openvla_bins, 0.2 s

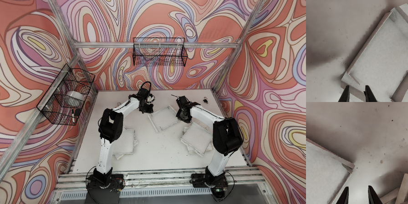R 221 122 937, 8 34 94, 88 42 -22, 27. L -17 72 983, 40 37 84, 88 8 -46, 22. Camera 871, 1 -64 -77

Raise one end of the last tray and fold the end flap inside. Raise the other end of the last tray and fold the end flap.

137 113 141 131 97 93 74 118 145 113 117 106 88 60
